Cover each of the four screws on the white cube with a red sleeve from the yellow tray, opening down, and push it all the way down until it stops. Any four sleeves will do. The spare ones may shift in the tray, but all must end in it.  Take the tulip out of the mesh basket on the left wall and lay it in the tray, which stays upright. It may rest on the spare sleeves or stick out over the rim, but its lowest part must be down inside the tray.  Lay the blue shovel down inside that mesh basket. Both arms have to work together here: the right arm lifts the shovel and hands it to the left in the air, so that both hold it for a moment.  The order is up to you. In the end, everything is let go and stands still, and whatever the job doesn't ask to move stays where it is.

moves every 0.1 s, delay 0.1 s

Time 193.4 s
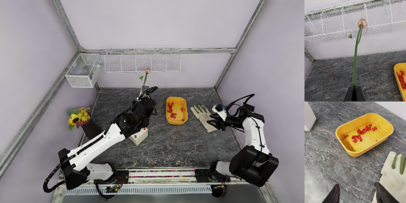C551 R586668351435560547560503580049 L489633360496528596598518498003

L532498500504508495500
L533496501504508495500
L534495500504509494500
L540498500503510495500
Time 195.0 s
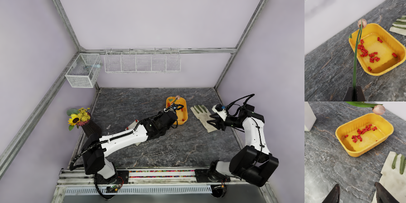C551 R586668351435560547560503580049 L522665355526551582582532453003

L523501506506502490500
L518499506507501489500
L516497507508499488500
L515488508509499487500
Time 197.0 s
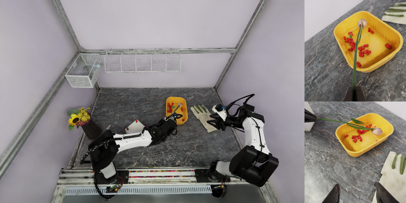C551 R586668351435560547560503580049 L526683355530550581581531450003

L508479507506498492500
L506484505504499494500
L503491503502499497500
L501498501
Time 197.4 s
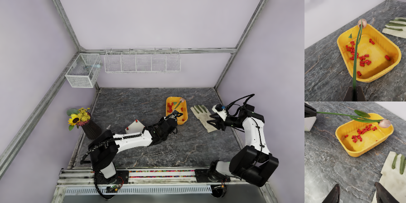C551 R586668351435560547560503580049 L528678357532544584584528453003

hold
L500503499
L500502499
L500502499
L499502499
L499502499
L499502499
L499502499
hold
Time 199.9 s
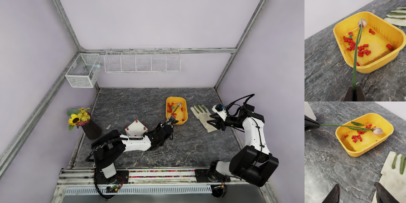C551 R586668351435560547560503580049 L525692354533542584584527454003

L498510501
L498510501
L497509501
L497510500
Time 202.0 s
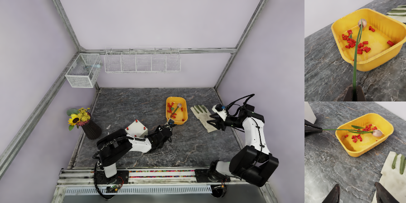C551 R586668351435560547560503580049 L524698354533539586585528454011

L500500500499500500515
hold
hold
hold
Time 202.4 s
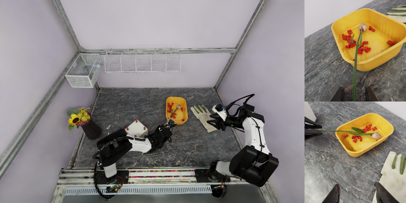C551 R586668351435560547560503580049 L524698354533540586584528454026

L500497497
L499493495
L496483488
L494473481
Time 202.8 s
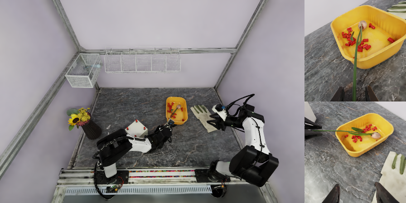C551 R586668351435560547560503580049 L523699354532542585584529454026

L492466476
L489468475
L488460483
L489450491
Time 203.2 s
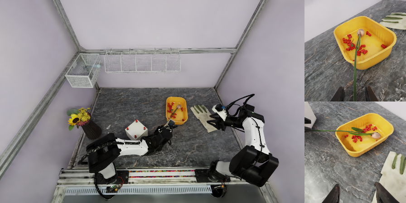C551 R586668351435560547560503580049 L522687346535539585584527453026

L488452511501494501494
L488458526502490498494
L484474534502487499488
L485487528501489501489
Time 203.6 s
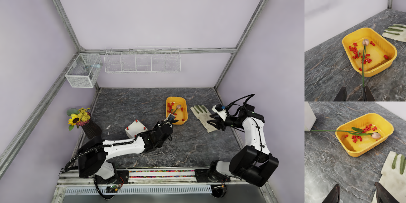C551 R586668351435560547560503580049 L520673352530537588587526459017

L487487528502489500491
L487484530502488498500
L484478538503486497500
L487481530503489497500
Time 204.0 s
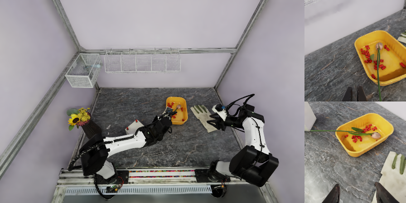C551 R586668351435560547560503580049 L517669361520536591591527469005

L485481529504489497500
L483483529503488497500
L480479536504486497500
L483482529504489497500
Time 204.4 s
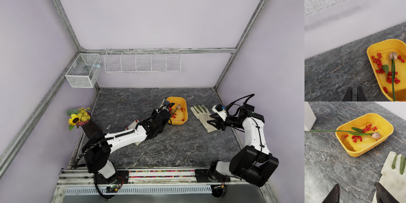C551 R586668351435560547560503580049 L512665370511532594595525481005

L482482527504489497500
L480482528504489497500
L476477535504487497500
L480481527504489497500
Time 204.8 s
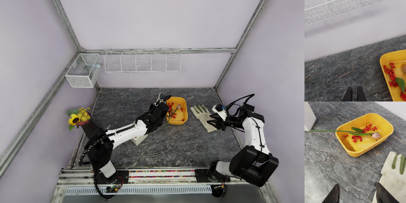C551 R586668351435560547560503580049 L507660379501529596597523492005

L479483525503489497500
L477484525503489498500
L473481530504487497500
L476484524503489498500
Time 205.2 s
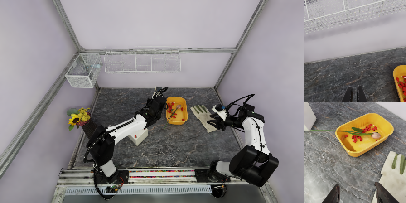C551 R586668351435560547560503580049 L500655388491526596598522503005

L475485522504489498500
L474485523503489498500
L470483527504487498500
L474485522503489498500
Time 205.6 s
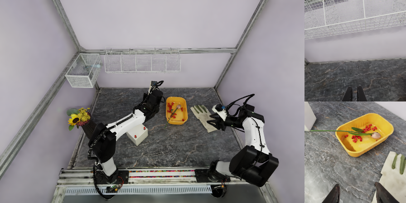C551 R586668351435560547560503580049 L493651396481523595597520515005

L473485520504489498500
L471486519504489498500
L466483524504487498500
L471486519503489498500
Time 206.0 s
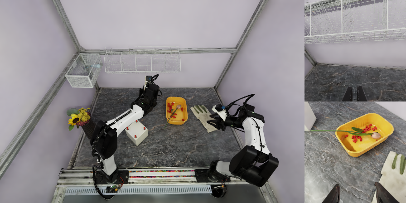C551 R586668351435560547560503580049 L484647402471520593595518526005

L471486517504489498500
L469487516503489498500
L464486520504488498500
L470488516503490498500
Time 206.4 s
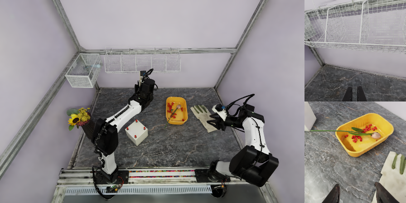C551 R586668351435560547560503580049 L475643408461518590592515537005

L468488514503489499500
L468488513503489499500
L462486516504488499500
L468490512503490499500
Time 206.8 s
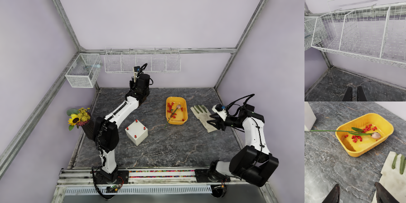C551 R586668351435560547560503580049 L465639413452515586588513547005

L466490511503489499500
L466489510503489499500
L461487512504488498500
L468491509503490499500
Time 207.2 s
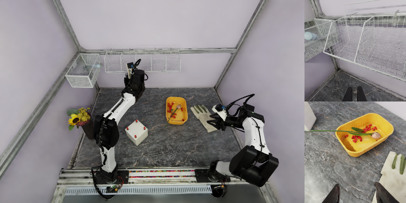C551 R586668351435560547560503580049 L455636417443513581582510556005

L465491507503490499500
L465492506503490499500
L462490507504489499500
L467491506503490499500
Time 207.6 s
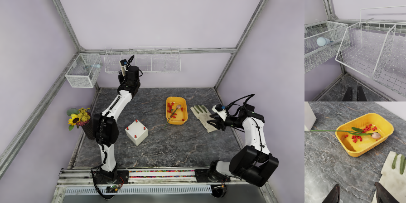C551 R586668351435560547560503580049 L444633419435511575576508565005

L471493504503491499500
L477494503502493499500
L479495503502493499500
L479496503502494500500
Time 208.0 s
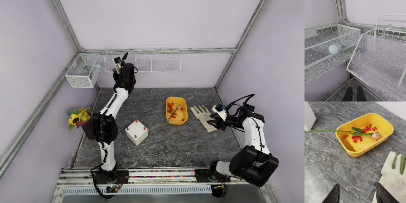C551 R586668351435560547560503580049 L436630421429509570570505571005

L482497502502494500500
L485498502501496500500
L488497502502496500500
L488496502502496500500
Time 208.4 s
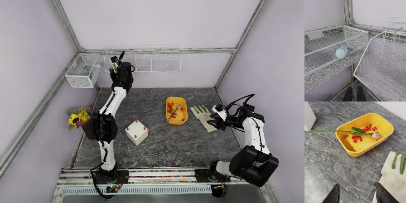C551 R586668351435560547560503580049 L432630421426509567567505574005

L488496502502496500500
L488496503502496499500
L491497502501497500500
L494498502
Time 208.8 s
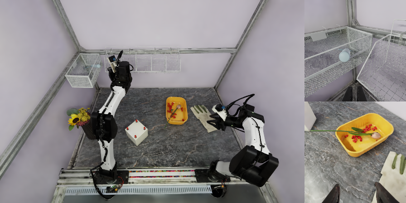C551 R586668351435560547560503580049 L429629422424508565565504576005

L496500501
L497500501
L497500501
L497500501
L497500501
L497501501
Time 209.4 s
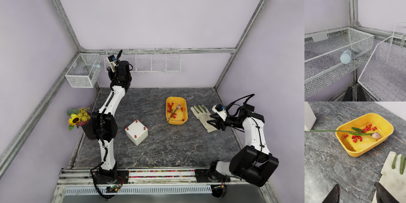C551 R586668351435560547560503580049 L428629422424508564564503576005

hold
hold
hold
hold
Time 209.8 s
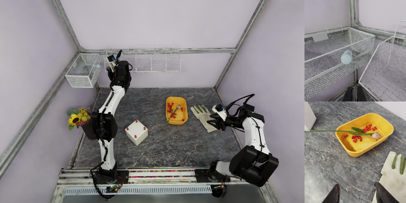C551 R586668351435560547560503580049 L428629422423508564564504577005

L497500505
L493501509501499500500
L484503518501499501500
L479507524501498502500
L477507527
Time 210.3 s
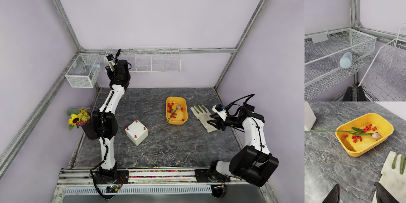C551 R586668351435560547560503580049 L423630426421507561561503579005

L478505526501500502500
L481501521
L483499516501503502500
L486499509500503501500
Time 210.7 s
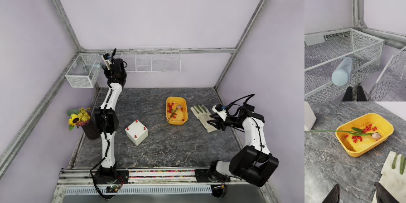C551 R586668351435560547560503580049 L415632433419505558559503581005

L488500505500503501500
L492499499
L494499495501502501500
L496498490500501501500
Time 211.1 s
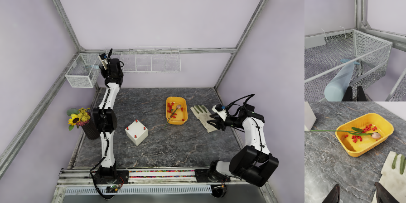C551 R586668351435560547560503580049 L410636433419506558558505581005

L496487484503500501500
L494474479506499500500
L492468476508498500500
L491470476508497500500
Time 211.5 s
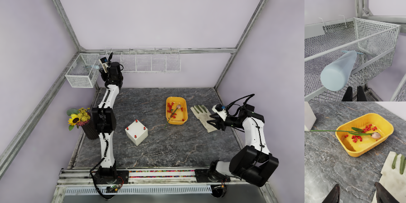C551 R586668351435560547560503580049 L409638431418508557557507582005

L490476477506497500500
L490481478505497500500
L489483479505496500500
L489482478505496500500
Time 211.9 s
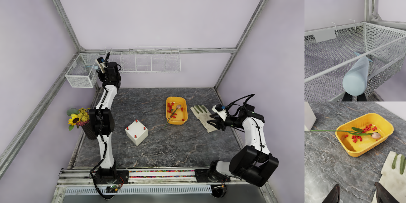C551 R586668351435560547560503580049 L406637427417507555555507583005

L486481477506495500500
L486481478505495500500
L486480481505495501500
L492480479506495501500
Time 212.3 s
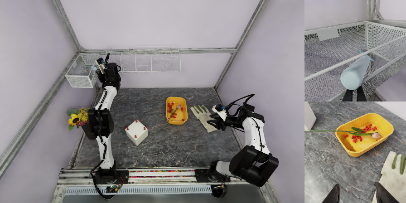C551 R586668351435560547560503580049 L406637425417507555555507583005

L499480475506495500500
L509477469505495500500
L519474467505496500500
L530470466505497500525
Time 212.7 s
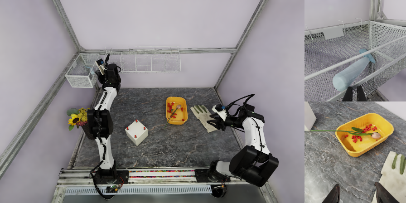C551 R586668351435560547560503580049 L406636420415506552552507585005

L536469468505499500525
L534473472505499500514
L526477475503499500500
L518482478
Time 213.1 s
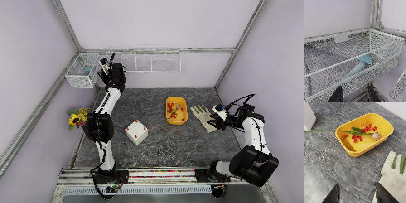C551 R586668351435560547560503580049 L417629414414504552552504585030

L515484480
L514484482
L513484483
L512484484
